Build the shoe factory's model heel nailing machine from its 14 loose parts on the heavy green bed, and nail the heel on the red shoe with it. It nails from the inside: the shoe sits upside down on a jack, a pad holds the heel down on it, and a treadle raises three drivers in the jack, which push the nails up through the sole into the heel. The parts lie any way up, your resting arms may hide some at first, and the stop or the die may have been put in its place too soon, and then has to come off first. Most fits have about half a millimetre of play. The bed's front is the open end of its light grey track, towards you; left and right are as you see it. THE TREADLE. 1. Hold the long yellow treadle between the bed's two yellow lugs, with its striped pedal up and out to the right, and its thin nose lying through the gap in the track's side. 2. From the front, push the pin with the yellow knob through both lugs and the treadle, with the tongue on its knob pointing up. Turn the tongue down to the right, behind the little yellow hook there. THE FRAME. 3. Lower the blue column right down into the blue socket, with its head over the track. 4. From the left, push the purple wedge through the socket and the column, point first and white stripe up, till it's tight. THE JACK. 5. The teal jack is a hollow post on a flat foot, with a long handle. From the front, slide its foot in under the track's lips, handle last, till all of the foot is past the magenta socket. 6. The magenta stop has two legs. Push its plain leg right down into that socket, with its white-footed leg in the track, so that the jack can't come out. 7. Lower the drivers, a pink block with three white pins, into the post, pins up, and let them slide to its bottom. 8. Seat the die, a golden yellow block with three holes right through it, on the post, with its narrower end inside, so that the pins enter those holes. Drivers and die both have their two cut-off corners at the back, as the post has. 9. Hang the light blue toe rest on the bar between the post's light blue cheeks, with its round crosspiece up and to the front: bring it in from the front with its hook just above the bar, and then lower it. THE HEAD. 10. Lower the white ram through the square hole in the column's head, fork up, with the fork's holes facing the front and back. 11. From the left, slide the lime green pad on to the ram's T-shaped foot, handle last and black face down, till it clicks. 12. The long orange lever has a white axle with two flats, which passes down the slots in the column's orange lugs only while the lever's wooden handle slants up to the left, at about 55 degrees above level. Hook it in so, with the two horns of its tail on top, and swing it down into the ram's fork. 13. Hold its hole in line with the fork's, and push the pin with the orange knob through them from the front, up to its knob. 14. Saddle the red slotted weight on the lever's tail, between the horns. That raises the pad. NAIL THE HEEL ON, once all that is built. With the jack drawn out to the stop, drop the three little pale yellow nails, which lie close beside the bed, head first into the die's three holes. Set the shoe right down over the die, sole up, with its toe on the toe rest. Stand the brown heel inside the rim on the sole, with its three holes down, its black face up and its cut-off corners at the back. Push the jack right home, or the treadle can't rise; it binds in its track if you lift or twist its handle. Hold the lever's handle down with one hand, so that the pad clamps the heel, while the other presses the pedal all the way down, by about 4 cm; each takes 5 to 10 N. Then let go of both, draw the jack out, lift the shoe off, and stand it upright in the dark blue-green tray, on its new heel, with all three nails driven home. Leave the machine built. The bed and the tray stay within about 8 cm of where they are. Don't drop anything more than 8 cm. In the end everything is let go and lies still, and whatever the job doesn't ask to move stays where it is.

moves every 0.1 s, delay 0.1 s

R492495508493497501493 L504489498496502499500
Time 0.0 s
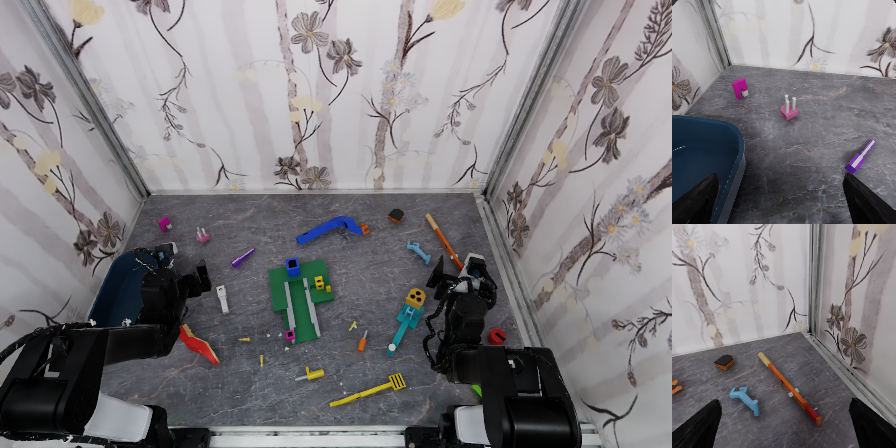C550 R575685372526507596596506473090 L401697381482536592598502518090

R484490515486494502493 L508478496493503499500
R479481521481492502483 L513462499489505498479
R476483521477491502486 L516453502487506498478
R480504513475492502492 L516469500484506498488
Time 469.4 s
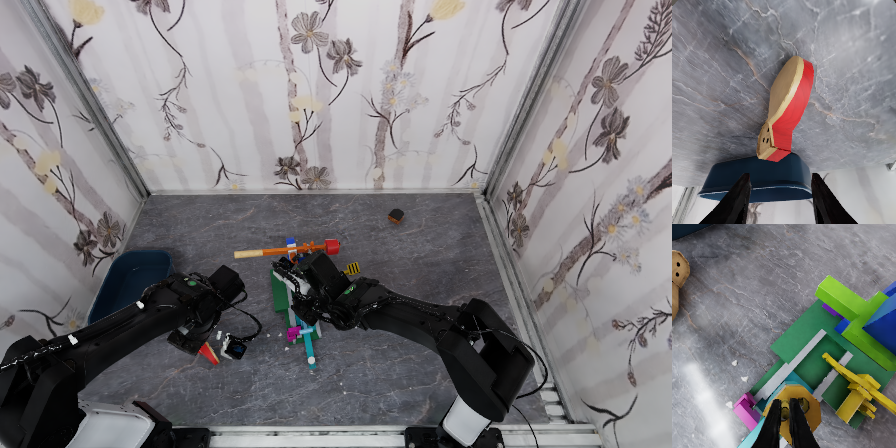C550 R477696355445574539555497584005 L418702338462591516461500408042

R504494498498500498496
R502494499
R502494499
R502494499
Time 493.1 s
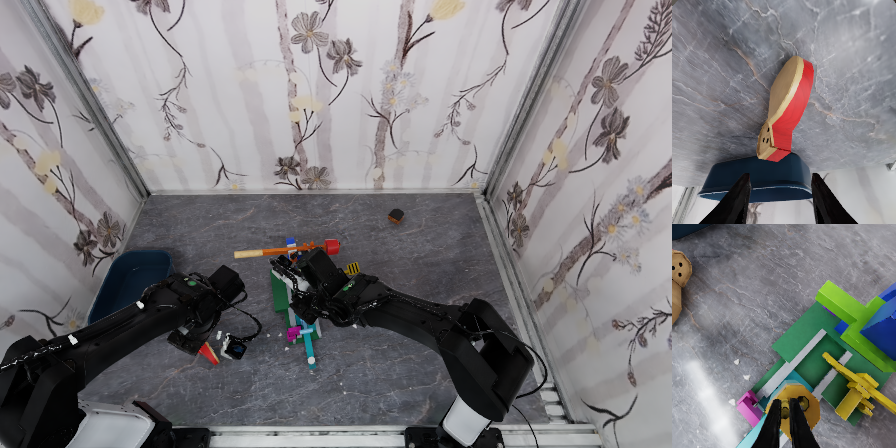C550 R477695355446575538555497584005 L418702338462591516461500408042

R504511497
R504513497
R505514496
R505514496
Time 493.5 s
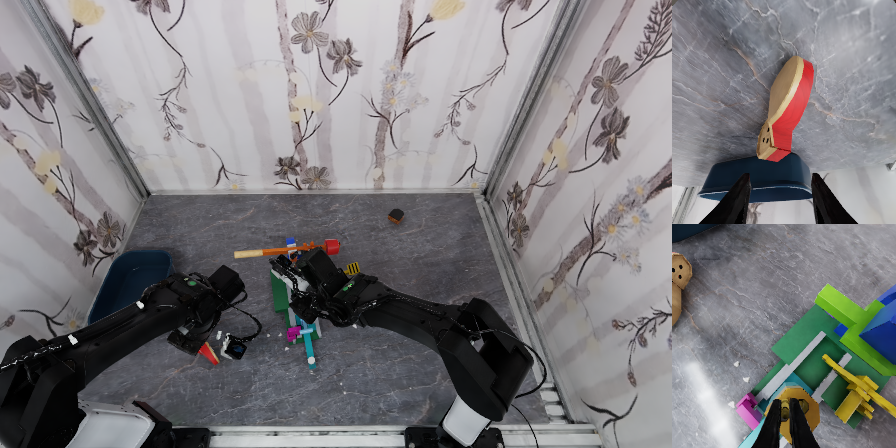C550 R477695356446575538555497584005 L418702338462591516461500408042

R505513496
R505512496
R505511496
R505511496
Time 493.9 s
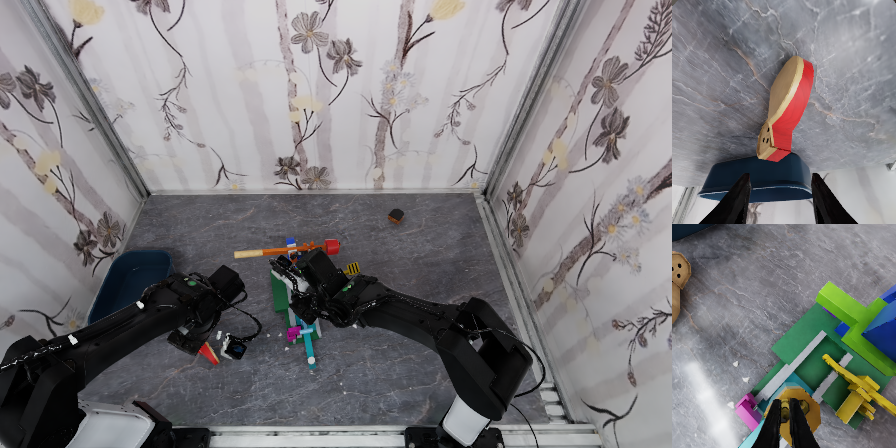C550 R477696356446575538555497584005 L418702338462591516461500408042

R504510497
R504508497
R504508497
R504508497
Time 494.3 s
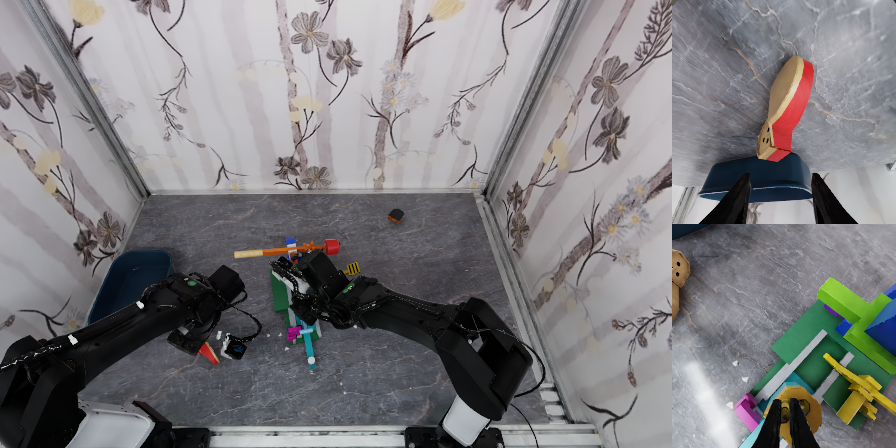C550 R477696356445575538555497584005 L418702338462591516461500408042

R505508496
R505507496
R503503498499500499496
R501498500500500500496
R504496499499500499496
R507494498498500497496
R507494498498500497496
R507495498498500497496
R506494498
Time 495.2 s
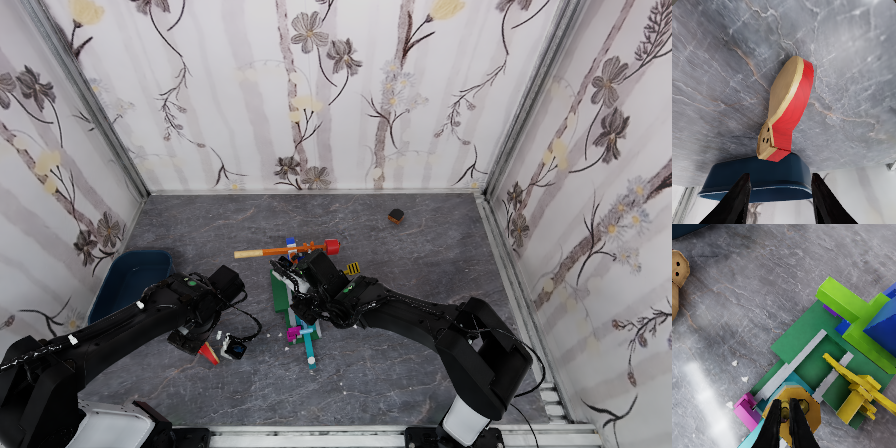C550 R477696356446575538555497584005 L418702338462591516461500408042

R506495498
R505494498
R505494498
R504495498
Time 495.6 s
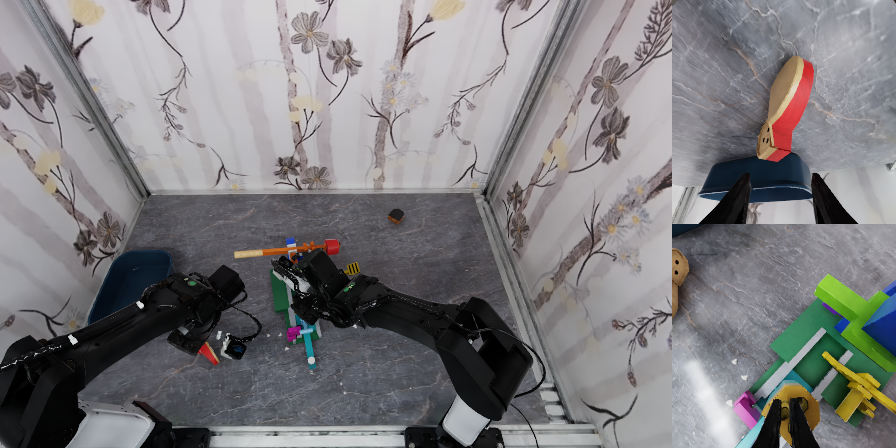C550 R478696356447576537555497584005 L418702338462591516461500408042

R502495499
R500494500
R498495501
R497494502
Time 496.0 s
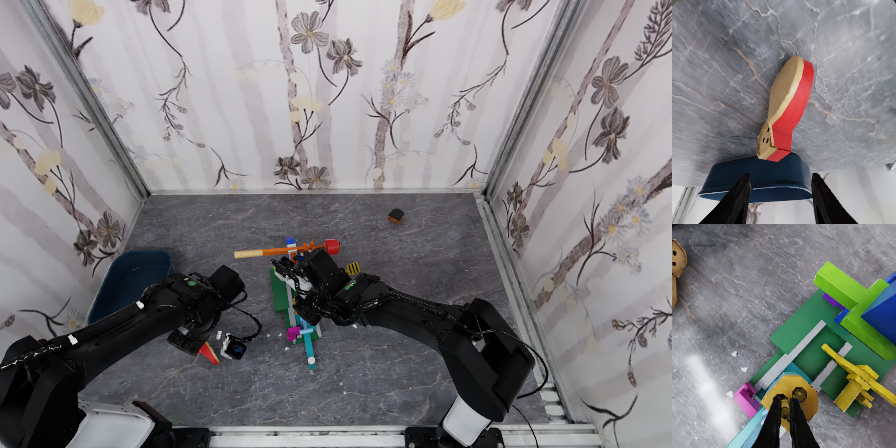C550 R479696355448578536555497584005 L418702338462591516461500408042

R497494503502500502496
R497495503502500502496
R496495503502500502496
R497495503502500502496
R497495503502500502496
R497495502502500502496
R497495502502500502496
R497495502
R497495502
R497495502
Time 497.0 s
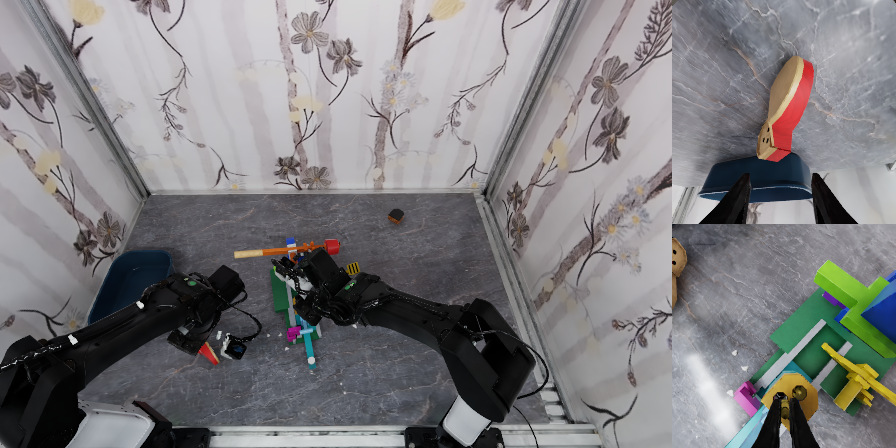C550 R479696355449578536554497584005 L418702338462591516461500408042

R497496502
R498498501
hold
hold
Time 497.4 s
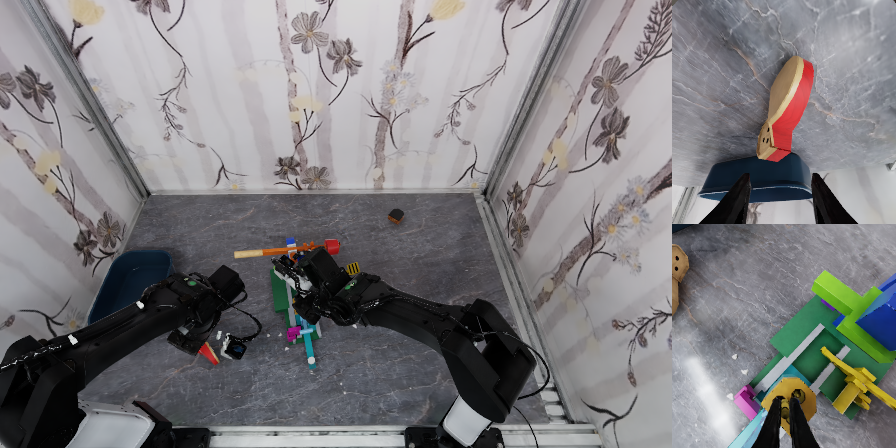C550 R479695355447577537555497584005 L418702338462591516461500408042

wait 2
R500501499
hold
R499501499499500501496
R499502499
R499502498
R499503497
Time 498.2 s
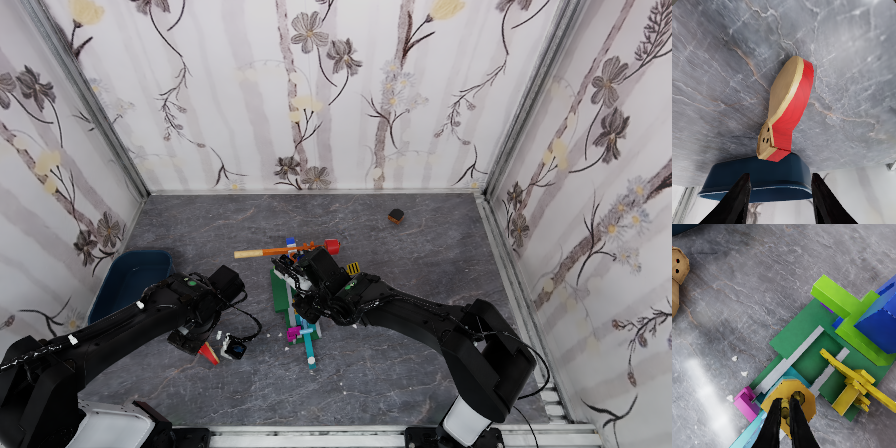C550 R478695355447576537555497584005 L418702338462591516461500408042

R500504497
R501504498
R501504497
R501504497
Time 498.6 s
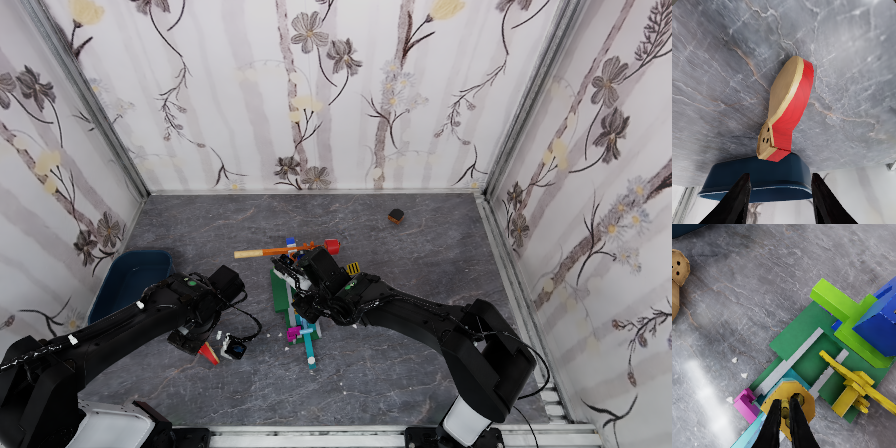C550 R478695356447576538555497584005 L418702338462591516461500408042

R501504497
R501504497
R501504497
R501504497
R500503498
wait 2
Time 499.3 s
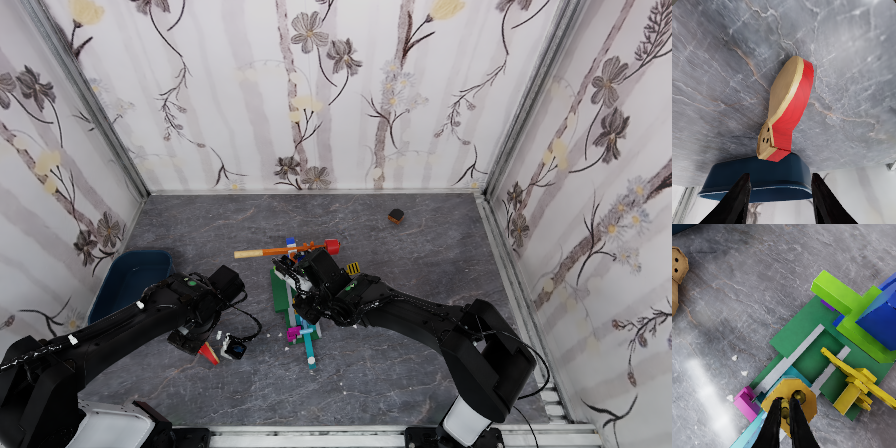C550 R479696355447576537555498583005 L418702338462591516461500408042

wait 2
R499500499
R499500498
R499500498
hold
R500500499
R500500499
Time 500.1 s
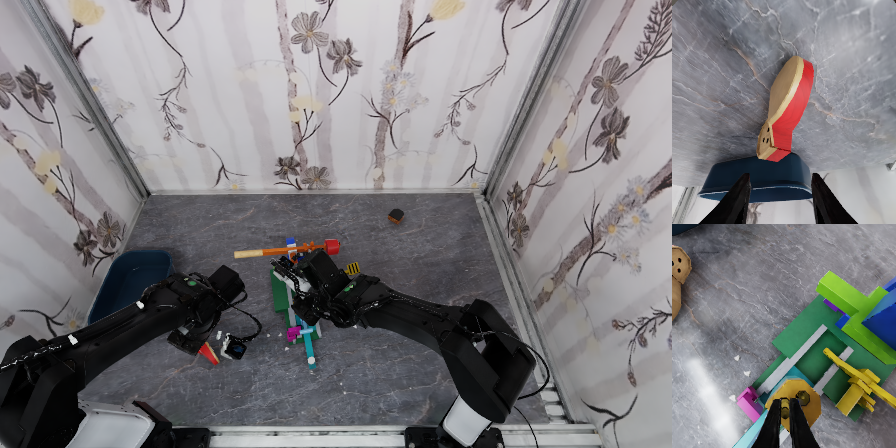C550 R478696354447576537555498584005 L418702338462591516461500408042

R499500499
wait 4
R501500501
hold
R501501502
R502501502
R502501501
R502501501
R502501501
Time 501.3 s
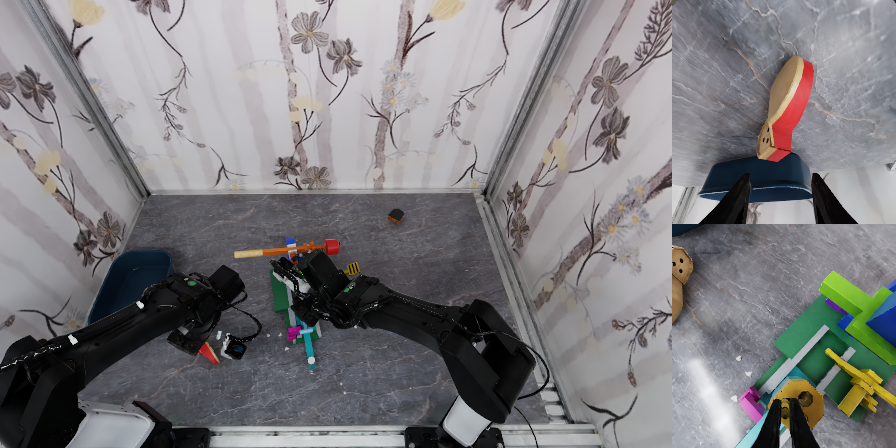C550 R478696354447576537555498584005 L418702338462591516461500408042

R502501502
R502501502
hold
hold
hold
hold
R501501501
R502501501
R502501501
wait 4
R500500500
R499501500
hold
R500502500
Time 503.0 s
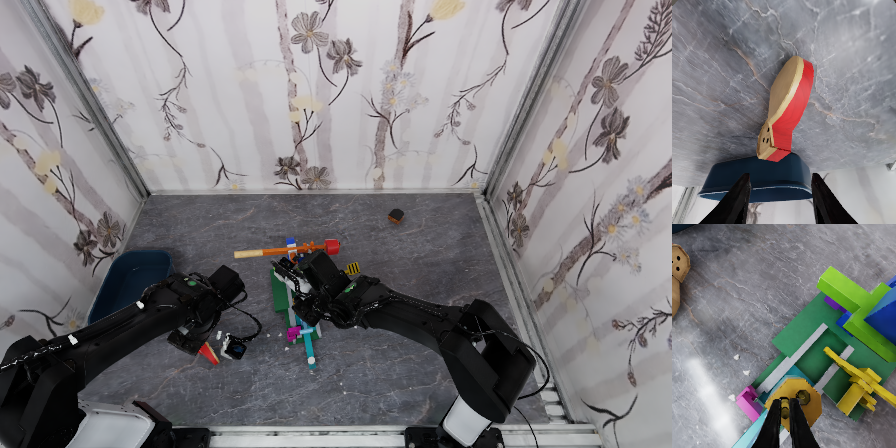C550 R478696354447576537555498584005 L418702338462591516461500408042

R500503499
R500503499
R499503499
R499503500
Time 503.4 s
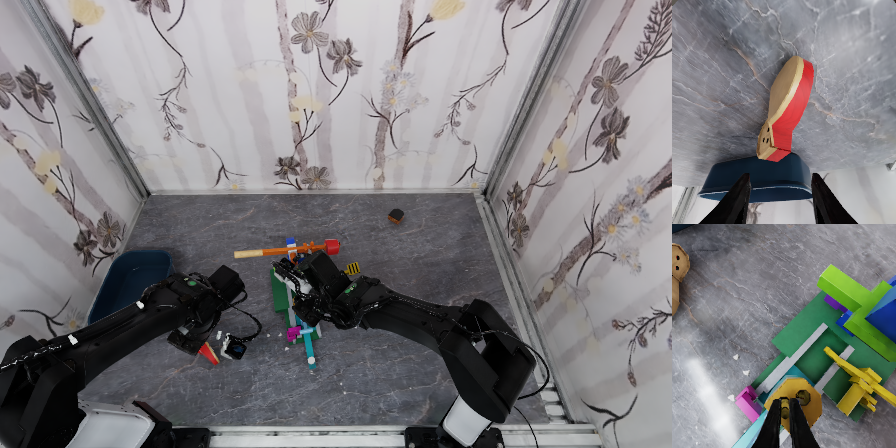C550 R478697354447576537555498584005 L418702338462591516461500408042

R499504499
R499504499
R500505499
R500505499
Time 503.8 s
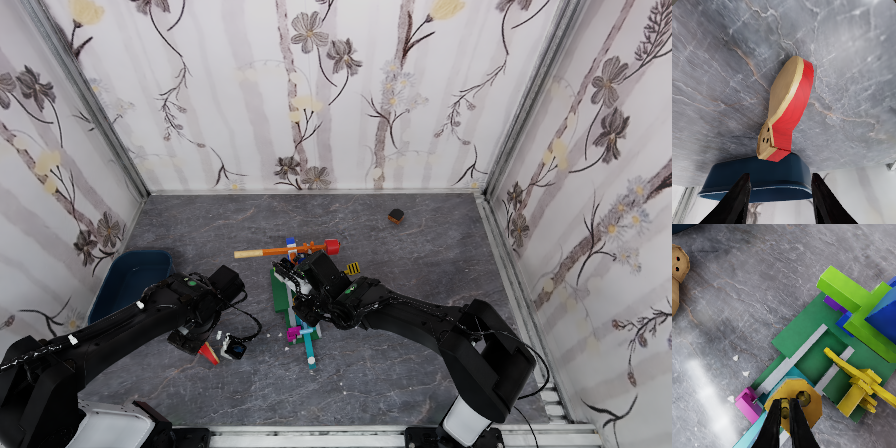C550 R478697355446576537555498584005 L418702338462591516461500408042

R500505499
R500505499
R500505499
R500505499
R500505499
R500505499
R500505499
R500504499
R500503499
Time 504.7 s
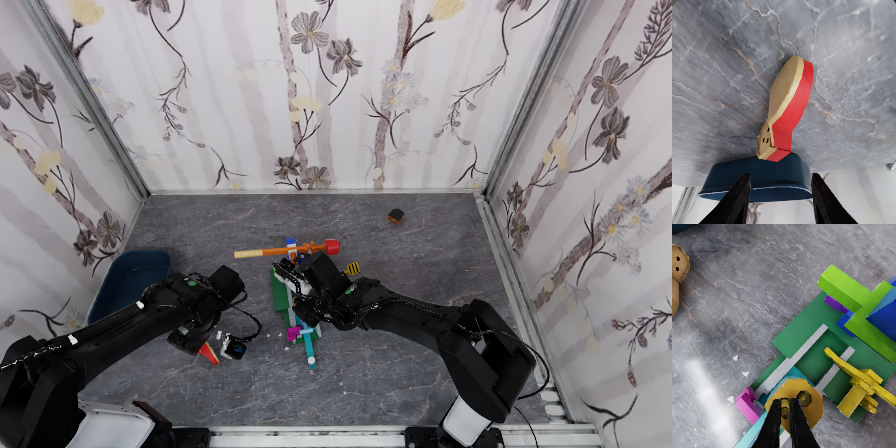C550 R478697354446576537555498584005 L418702338462591516461500408042

R500502499
hold
hold
R500501500500500500516
R500501500500500500516
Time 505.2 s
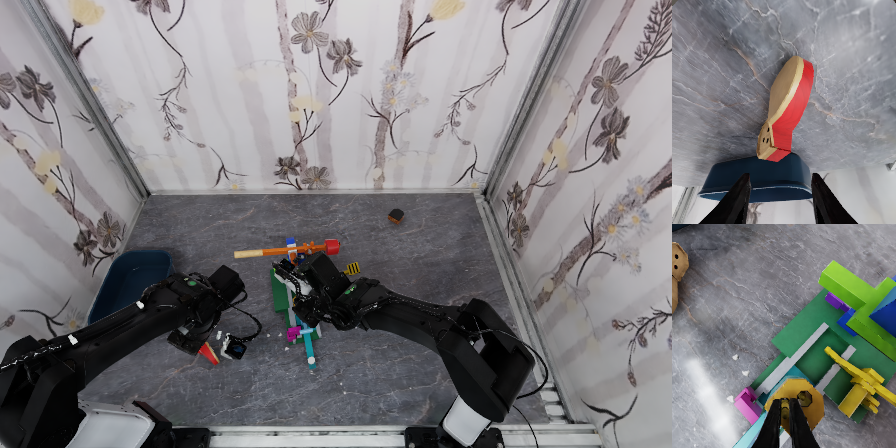C550 R478698354446576537555498584006 L418702338462591516461500408042

R500501500500500500513
hold
hold
hold
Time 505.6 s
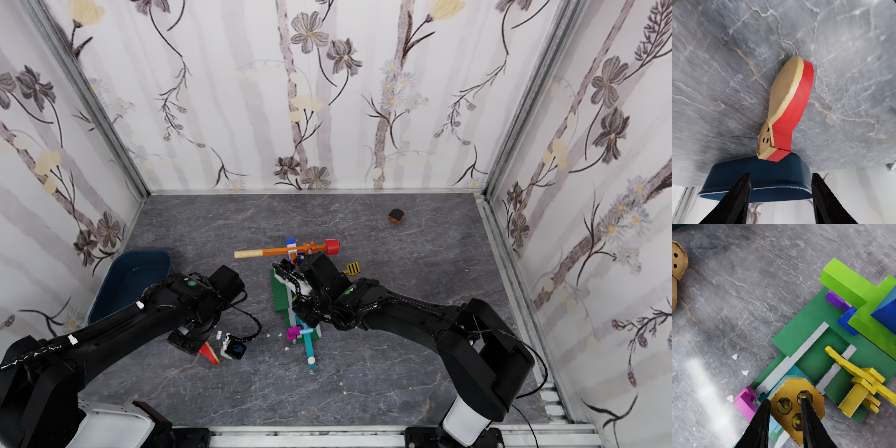C550 R478698354447576537555498584019 L418702338462591516461500408042

R504489498
R508478496
R514461494501501501500
R519444493501502502500
R522429503502508503500
R525426511501514502500
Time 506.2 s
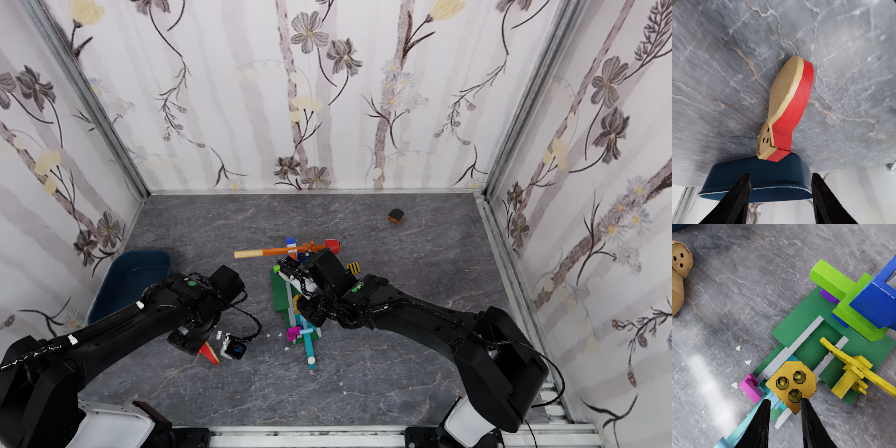C550 R482690353447576537556498583019 L418702338462591516461500408042

R529437520499520501505
R533451524496525499505
R535465528495527498510
R533471530495528498507
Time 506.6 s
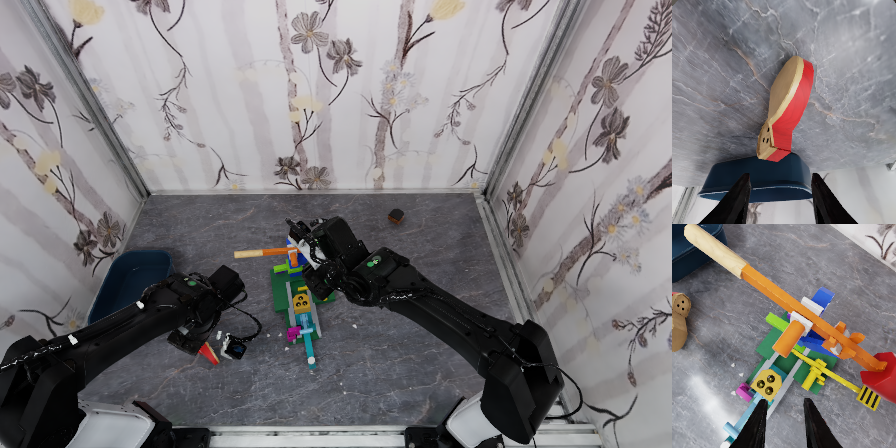C550 R487670360451574547569499573026 L418702338462591516461500408042

R525485521496521498500
R525490523496522498507
R526489526497524498507
R528484537499527499510
